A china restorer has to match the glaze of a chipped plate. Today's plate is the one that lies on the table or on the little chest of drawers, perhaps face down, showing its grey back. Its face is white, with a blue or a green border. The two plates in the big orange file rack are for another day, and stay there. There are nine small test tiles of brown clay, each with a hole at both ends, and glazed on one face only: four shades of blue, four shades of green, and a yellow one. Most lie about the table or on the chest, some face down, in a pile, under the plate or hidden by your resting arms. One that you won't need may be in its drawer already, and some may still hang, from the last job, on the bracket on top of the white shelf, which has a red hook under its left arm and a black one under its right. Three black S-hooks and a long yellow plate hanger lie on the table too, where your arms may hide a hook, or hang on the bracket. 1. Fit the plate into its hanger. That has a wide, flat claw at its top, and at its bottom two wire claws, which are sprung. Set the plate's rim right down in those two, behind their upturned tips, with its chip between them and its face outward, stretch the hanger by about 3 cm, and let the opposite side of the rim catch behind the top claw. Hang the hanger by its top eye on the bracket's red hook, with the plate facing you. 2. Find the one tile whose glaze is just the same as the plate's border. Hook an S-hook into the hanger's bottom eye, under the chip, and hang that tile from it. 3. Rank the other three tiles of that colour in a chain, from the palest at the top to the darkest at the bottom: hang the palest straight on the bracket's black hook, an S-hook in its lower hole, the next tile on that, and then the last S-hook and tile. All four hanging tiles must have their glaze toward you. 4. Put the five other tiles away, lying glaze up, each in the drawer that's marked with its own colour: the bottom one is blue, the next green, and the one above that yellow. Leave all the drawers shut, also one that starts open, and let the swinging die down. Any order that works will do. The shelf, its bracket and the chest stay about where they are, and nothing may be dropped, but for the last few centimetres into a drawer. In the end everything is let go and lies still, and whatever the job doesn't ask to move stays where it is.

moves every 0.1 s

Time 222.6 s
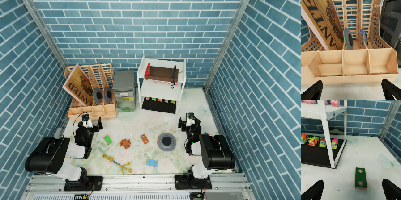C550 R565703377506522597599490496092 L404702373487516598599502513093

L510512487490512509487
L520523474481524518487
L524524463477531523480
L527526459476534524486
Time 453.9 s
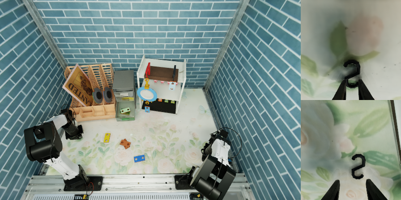C550 R585723315502600501461502408043 L381728346500600502589499546021

R497512495498501501500
R495512494498501502500
R494513492497501503500
R494511492498501502500
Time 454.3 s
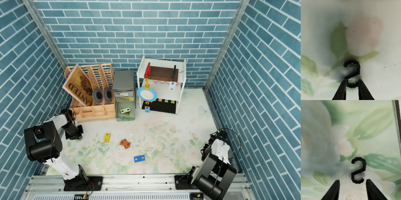C550 R585726315502600500461501408043 L381728346500600502589499546021

R495508493
R495506495
R495505495
R495505495
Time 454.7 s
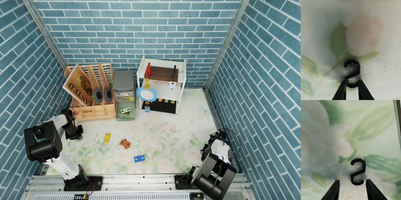C550 R585726314502600500461501408043 L381728346500600502589499546021

R495505494
R496504495499500502495
R497502498499500501495
R499501500500500501491
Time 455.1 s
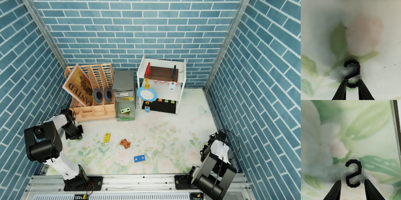C550 R584727313501600498461499408037 L381728346500600502589499546021

R499500500500500500491
R499500500500500500491
R499500500500500500491
R500500500500500500491
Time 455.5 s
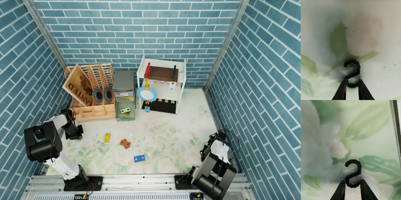C550 R584727313501600498461499408024 L381728346500600502589499546021

R500500500500500500491
R499500500500500500491
R499500500500500500491
R500500500500500500495
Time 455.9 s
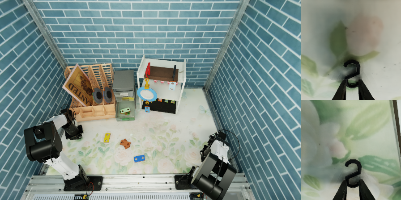C550 R584727313501600498461499408021 L381728346500600502589499546021

R500500500500500500495
R500500500500500501495
R500500500500500500506
hold
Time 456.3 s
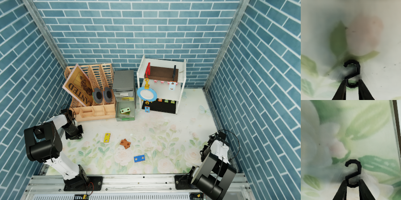C550 R584727313501600498461499408021 L381728346500600502589499546021

hold
R492483498498501501500 L506482499499502498500
R485465496497501502500 L511464499499503497500
R462464505498489501500 L521452506511514495500
R442473513500478500500 L527445519526524493500
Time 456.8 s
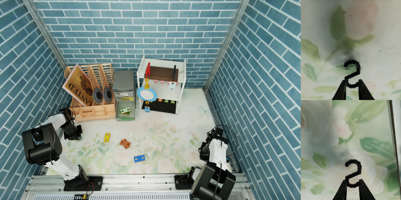C550 R577720316502600501471501404021 L384721343503600502591497542021

R422488513498469501500 L534449522534531492500
R420494513498469501500 L541458519534535491500
R422495516499469500500 L542464520534537492500
R423494521501469499500 L541464522536538494500
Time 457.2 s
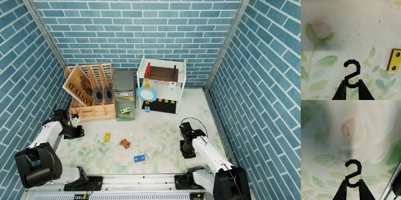C550 R553718318501600498513498401021 L392712343513596523597483516021

R421493525503467500500 L540460525539539495500
R420494526504466500500 L540457525541539497500
R419493527504465501500 L541456525542539498500
R418494527504464501500 L541455523543539499500
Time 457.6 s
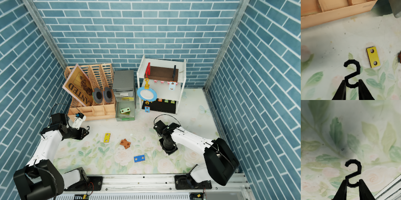C550 R523717324502600498556497417021 L403704345529583546595481474021

R423498526504467501500 L541453522543539500500
R427502524505470501500 L541452521544539500500
R451516518504481500500 L541451519545538501500
R470527512503490500500 L541450517546538502500
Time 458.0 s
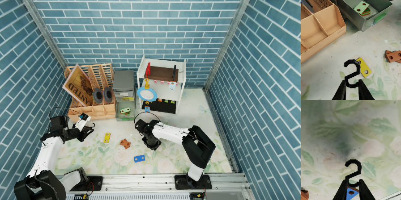C550 R502720329501600500577499436021 L413697347547566558581495441021

R490525507502496499500 L541449515547537503500
R496518505 L540447514548537503500
R500513504 L540447512548536503500
R501512504501499498500 L540447510549536503500
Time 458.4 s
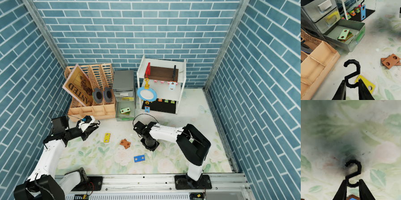C550 R500725330500600501577500437021 L422689351564547561559521422021

R502510503 L540447508550535504500
R502508502 L539447506550535504500
R502506502 L539448504550534503500
R502505502 L538450502550533503500
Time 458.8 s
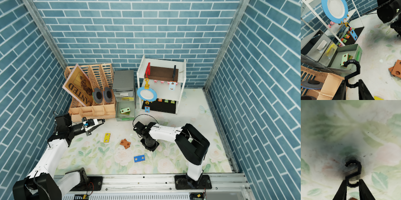C550 R500726330501600501577500437021 L432679353579528554534553422021

R503505502 L538451500551533503500
R503505502 L537451498551532503500
R502504502500499498518 L536452496551532502500
R502503501500499499518 L535451495552531502500
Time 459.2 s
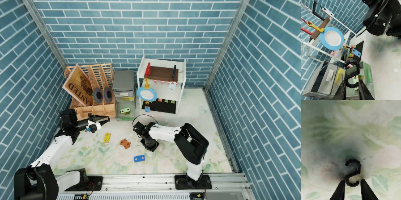C550 R501727330502600501578499437027 L441673355590515540516577437021

R501501501500499500512 L534449495553530501500
L534447495554530501500
L533450495551529500500
L532454496547527500500
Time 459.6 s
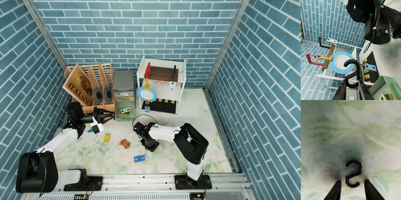C550 R501727330502600501578499438038 L453663356599503516501596474021

L522464495535520499500
L513474494525513499500
L506481493517508499500
L505483494513506499500
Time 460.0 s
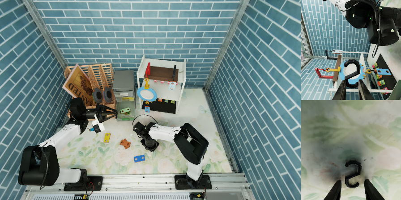C550 R501727330502600501579499438038 L456658356600501507499600491021

L505485495510506499500
L505486495509505499500
L504488496507504500500
L502491498504503500500
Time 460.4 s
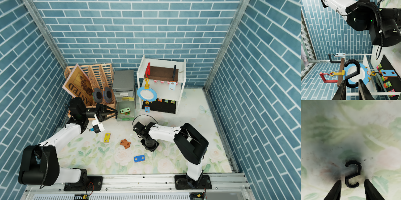C550 R501727330502600501579499438038 L457656355600501503500600498021

L501494500
hold
L500502500
L500502500
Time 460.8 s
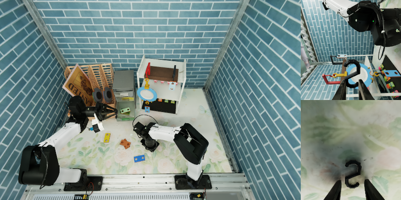C550 R501727330502600501579499438038 L458654355600501502499600500021

hold
hold
hold
hold
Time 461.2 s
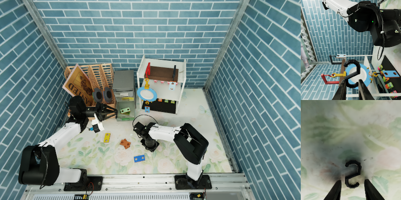C550 R501727330502600501579499438038 L458655355600501502499600499021

hold
R500481498499499500500
R500463497
R494446503504492512500 L500499502502498500500
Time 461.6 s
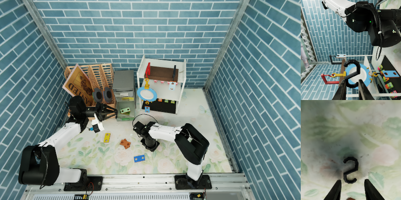C550 R501723330502600501579499439038 L458655355600501502499600499021

R488436510511486524500 L500499504502497500500
R490437511515482532500 L520498506508496500500
R490443510516479534500 L540497506514496500500
R488448509516477535500 L557496505519496500500
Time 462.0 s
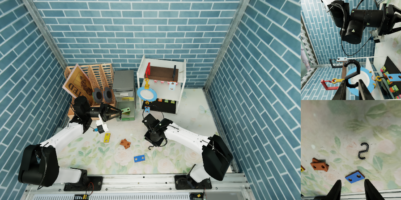C550 R501706333476596511582526449038 L463655354600501500499600503021

R483447510518476537500 L561496509521495500500
R482443511520475539500 L552497511518495499500
R481439510521475540500 L544497510515496499500
R480435511523474541500 L525498510510495499500
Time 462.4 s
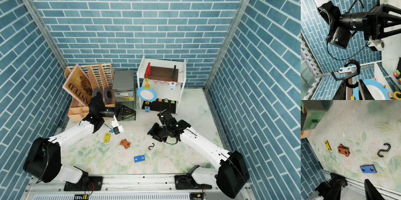C550 R501691337439577518571564471038 L484654353600501498499598520021

R480433509524474541500 L511497509507495499500
R482430508525473542500 L502498509505495499500
R483427507526473542500 L500498508504496499500
R486424506528474542500 L500498506503497499500
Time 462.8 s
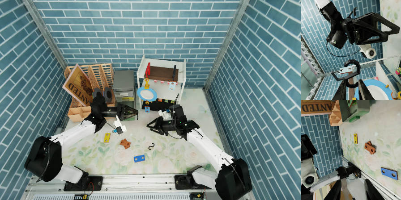C550 R499678341415550516549587491038 L485654354600501500498597523021

R488422504529474542500 L500498505503498499500
R491435503525476537500 L500498504
R494448503520479532500 L500499503
R496463499515484522500 L500499502
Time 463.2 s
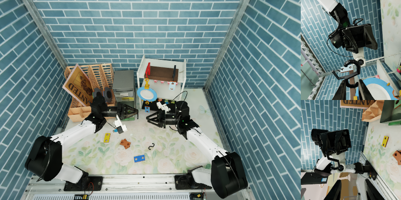C550 R496663346401512506512598513038 L485653355600501502499597526021

R498470495512489514500
R499473492511492508500
R500480493509495505500
R500487495507496503500
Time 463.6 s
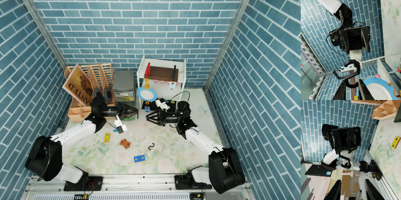C550 R496658345400504500504598519038 L485653355600501502499597526021

R500489497506497503500
R500491498505498502500
R500493500504499502500
R500496501
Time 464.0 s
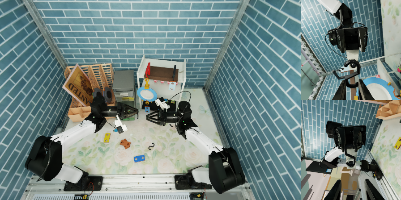C550 R496656344400501498501597523038 L485653355600501502499597526021

R500498501
hold
R499501502
R499502502
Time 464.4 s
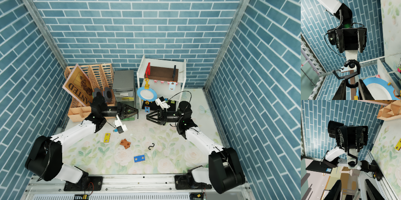C550 R496656344400501498500597524038 L485653355600501502499597526021

R499501502
R500501501
hold
hold
R490499501499501499500
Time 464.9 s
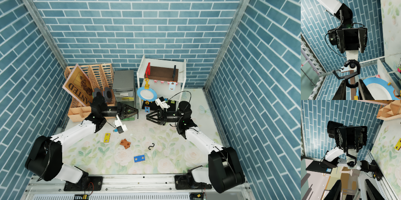C550 R496656345400501498500597524038 L485653355600501502499597526021

R482499502500502499500
R477499503
R482500503
R486500504
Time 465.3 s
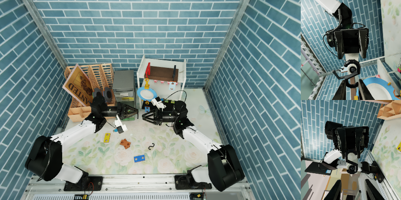C550 R490656345400502498501597523038 L485653355600501502499597526021

R487499503
R486499501
R489499501
R491500501
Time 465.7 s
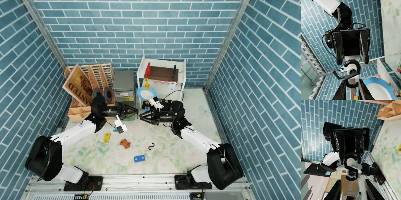C550 R487656345400502499502597523038 L485653355600501502499597526021

R490499501501500500500
R489499499
R489499499
R492497500
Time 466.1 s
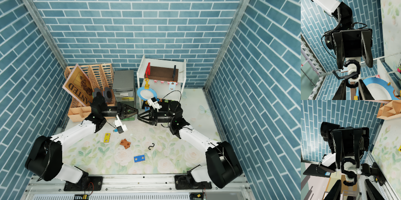C550 R484657344400502498502598522038 L485653355600501502499597526021

R495496500
R497496501
R497497500
R497497500
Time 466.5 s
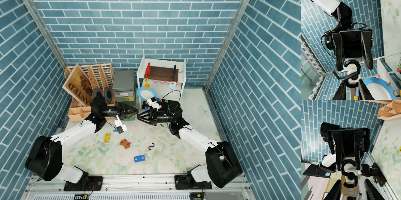C550 R484656345400502499502598522038 L485653355600501502499597526021

R497497500
R498497500502500500495
R499498500501500500495
R499500500501500500491
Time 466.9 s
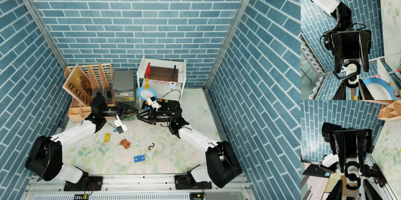C550 R483655345400502499502597523033 L485653355600501502499597526021

R500501499500500500491
R500501499500500500491
R500501500500500500491
R500501500500500500491
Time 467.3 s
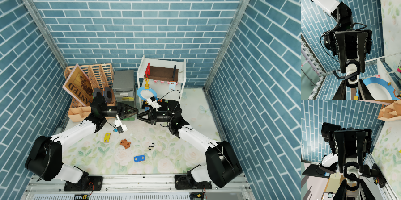C550 R483656345400502499502597523022 L485653355600501502499597526021

R500501499500499500491
R500501499500499500495
R500501499500499500495
R500501499500500500495
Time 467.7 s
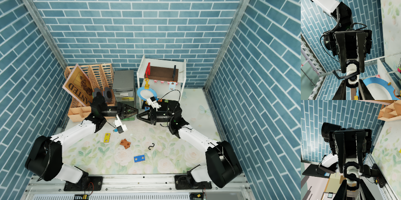C550 R483656345400502499502597523021 L485653355600501502499597526021

R500501500500500500506
hold
hold
L500501500499500500518
